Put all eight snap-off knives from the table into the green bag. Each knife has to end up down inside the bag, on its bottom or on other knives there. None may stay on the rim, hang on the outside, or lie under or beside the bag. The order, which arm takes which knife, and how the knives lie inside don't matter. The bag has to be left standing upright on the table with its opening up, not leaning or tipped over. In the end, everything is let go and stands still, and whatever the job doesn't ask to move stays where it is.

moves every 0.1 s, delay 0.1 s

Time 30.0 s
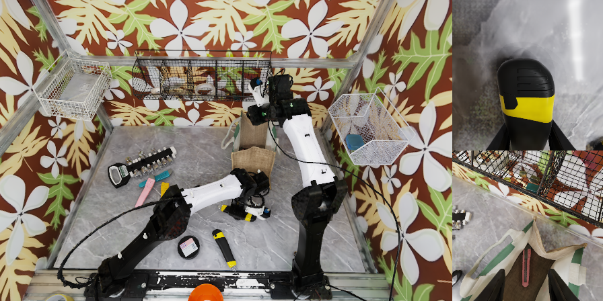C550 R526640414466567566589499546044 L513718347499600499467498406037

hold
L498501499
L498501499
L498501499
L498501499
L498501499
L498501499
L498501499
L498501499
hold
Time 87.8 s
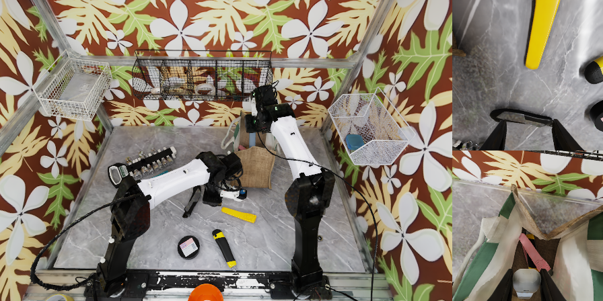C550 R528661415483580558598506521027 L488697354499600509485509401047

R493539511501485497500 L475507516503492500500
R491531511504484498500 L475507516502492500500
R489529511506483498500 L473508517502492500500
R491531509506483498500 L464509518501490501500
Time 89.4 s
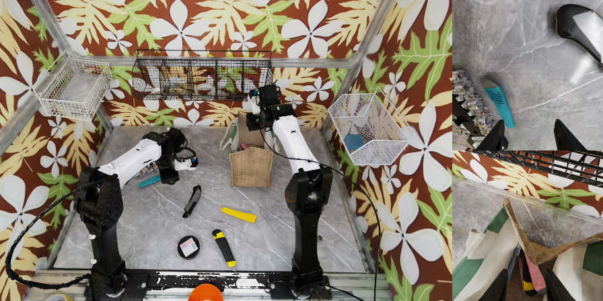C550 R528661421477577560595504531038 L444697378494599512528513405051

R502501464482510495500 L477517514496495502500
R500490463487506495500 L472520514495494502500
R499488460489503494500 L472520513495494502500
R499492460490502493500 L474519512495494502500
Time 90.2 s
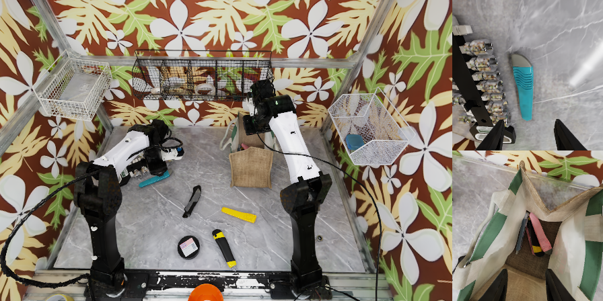C550 R525653404484586548597503525038 L428699389492599511542514410051

R498481457499494492500 L479520508494496502500
R494489452497491489500 L485519506495497501500
R491492449496489488500 L488518503495498501500
R493497448495487486500 L494518498495500501500
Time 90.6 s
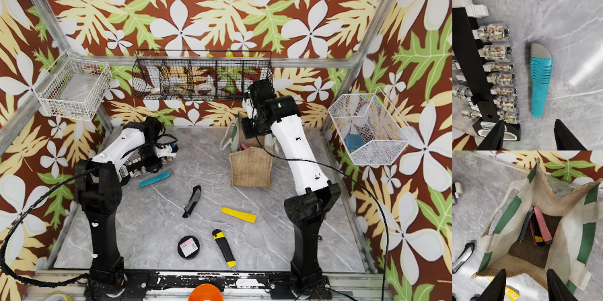C550 R522646393485586549595499532041 L423699392490599511546514412051

R495501448495487485500 L498518498495501501500
R496509449495487484500 L498518498495501501500
R495514450494486484500 L498518498495500501500
R495519455493485484500 L498515498496500500500
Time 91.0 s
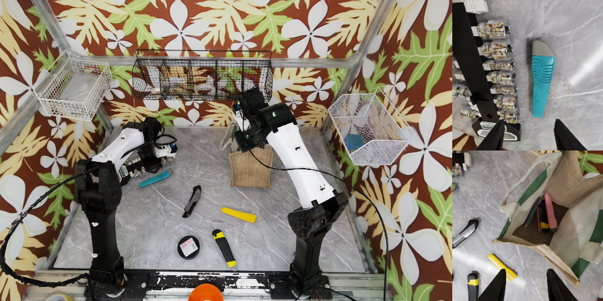C550 R517647379487589543589490546041 L422700392490599509546513412051

R495522461493485485500 L499510499
R496529466491485485500 L499503500
R496533469491485485500 L498502499
R495534474491485486505 L499502499
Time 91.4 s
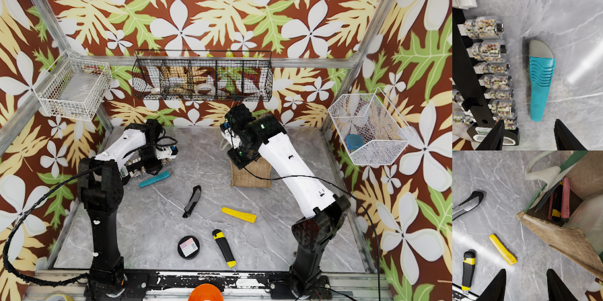C550 R513655369492594534579485560041 L422703392489599507546511412051

R495534477491484487505
R495534481491485489500
R494536483490485489500 L500502499
R493540483489485489500
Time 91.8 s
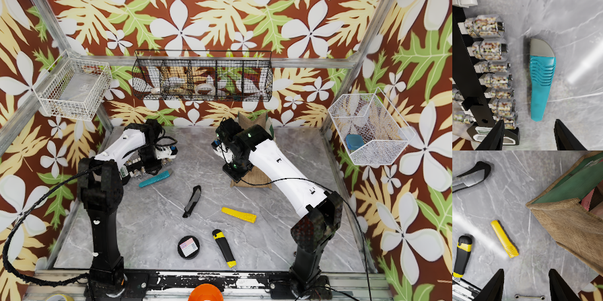C550 R510666363498597524568484572045 L422703392489599507546511412051

R491545483488484489500
R491549483486484489500
R491550483486485489500
R491548484486485490500
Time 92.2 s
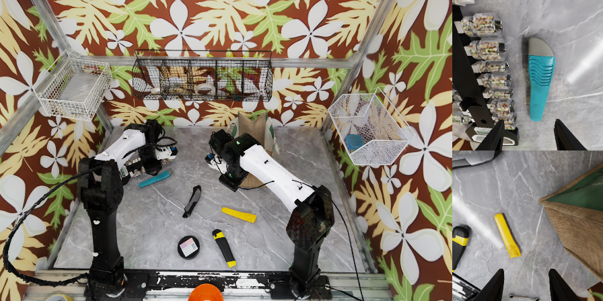C550 R507679360502599515556486582045 L421704391489599506546510412051

R493546483486486491500
R496534485488489492500
R498530485489490493500
R498526484490491493500
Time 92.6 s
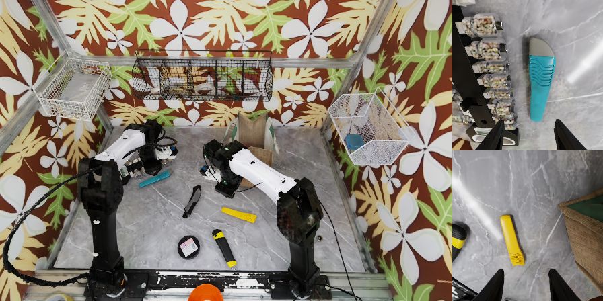C550 R504690358506600506546492588046 L421704392489599506546511412051

R499526483489491493500
R500526483489492492500
R502520484490494493500
R504517484491495493500
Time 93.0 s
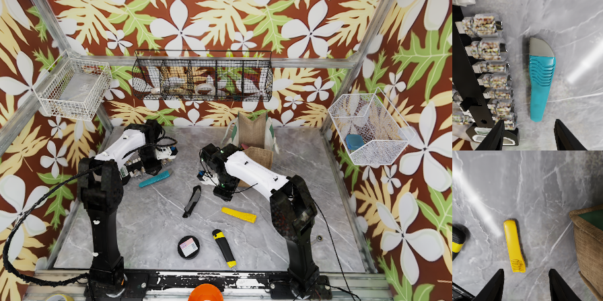C550 R502696357507600502540495591046 L421704392489599506546511412051

R504516483491495493500
R504517483491495493500
R504518483491495492500
R505518483491495492500
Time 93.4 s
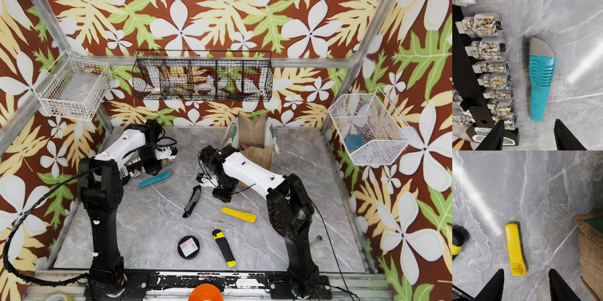C550 R501699357508600501538496592046 L421704392489599506546511412051

R505517483491495493500
R506514483491496493500
R506512484492496493500
R506509484492497493500
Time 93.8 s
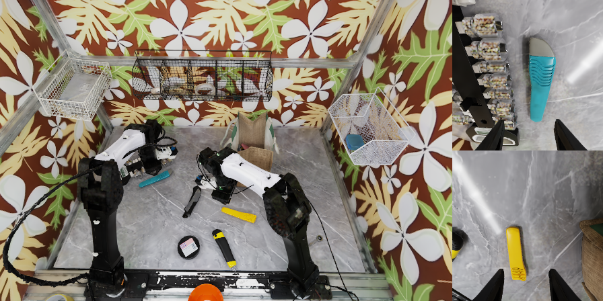C550 R501701357509600499536497593046 L421704392489599506546511412051

R507508484493497494500
R507507485493497494500
R507507485493498494500
R507507486493498494500
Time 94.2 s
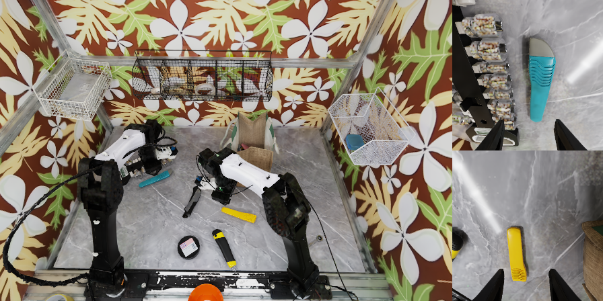C550 R501702356509600499535498594046 L422704392490599506546510412051

R506505489495499495500
R505501493497499497500
R503499497
R502499499
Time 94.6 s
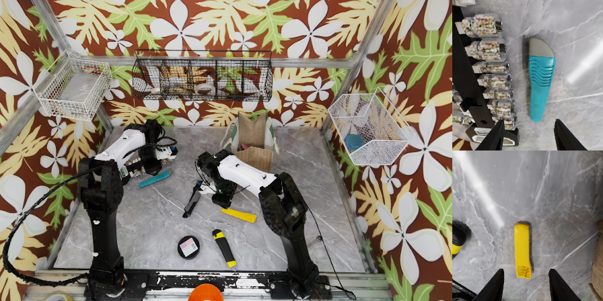C550 R502704353514599493533502594046 L422704392490599506546510412051

hold
hold
hold
R496512500499499495500
R491525499497498489500
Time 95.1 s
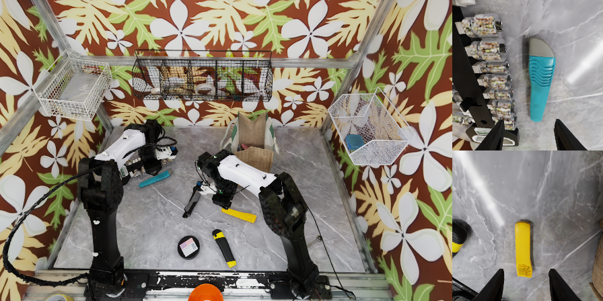C550 R502704352514599493533502594046 L422704392490599506546510412051

R490534499497497487500
R490535501498498489500
R497524503501500493500
R498515508503502498500
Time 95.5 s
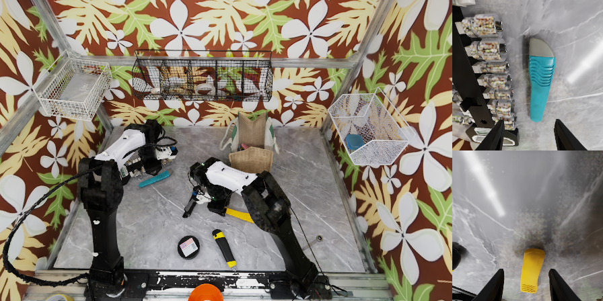C550 R500716350526595486529506596046 L422704392490599506546510412051

R497510510504502500500
R497510508504502501500
R499509506503502500500
R501508505502502499500
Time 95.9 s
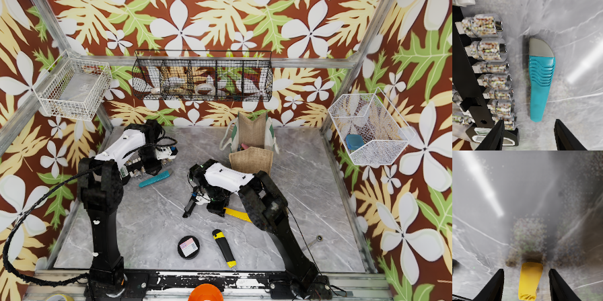C550 R499718351526596488529504596046 L422704392490599506546510412051

R501505505
R501504505
R501504505
R501504505
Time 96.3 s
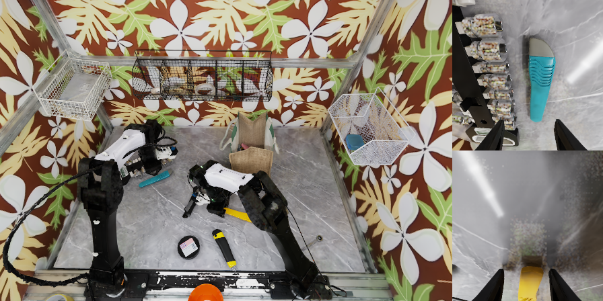C550 R499719351527596488529504596046 L422704392490599506546510412051

R500502505
R500502504
R499502503501500500460
R499502502501500500460
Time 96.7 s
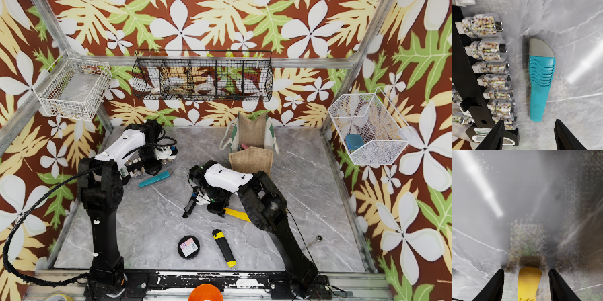C550 R499719351528595489530502595036 L422704392490599506546510412051

R499502500500500501474
R498501500500500501479
R498500500500500501479
R498499500500500501479
R499485500
R499471500
R500449501502500502490
